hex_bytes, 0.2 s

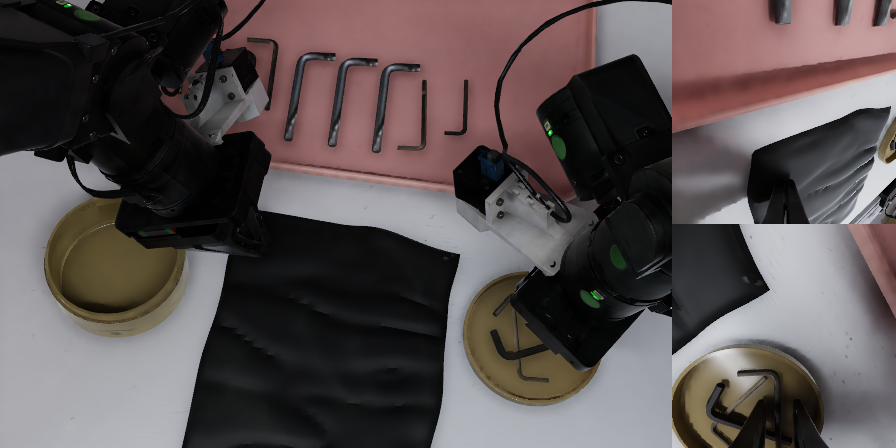R 173 685 266, -14 98 12, 69 1 72, 17. L -42 683 319, 51 86 -10, 84 -52 -15, 0. Camera 701, 2 90 44, 100 -3 0

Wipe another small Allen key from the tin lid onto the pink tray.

80A8057F37FC80A7FFCEC800800800800800800FFF
